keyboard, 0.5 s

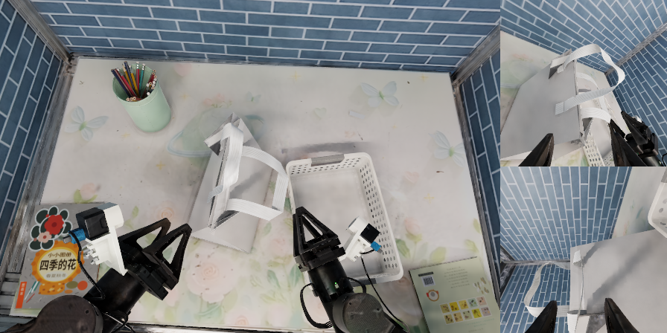R 96 582 114, -38 1 92, 0 100 -1, 45. L -116 502 79, 54 27 79, 73 -63 -28, 54. Camera 796, 1 94 34, 100 -1 0

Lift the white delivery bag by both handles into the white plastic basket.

L> r22 w30 k6 e5 l19
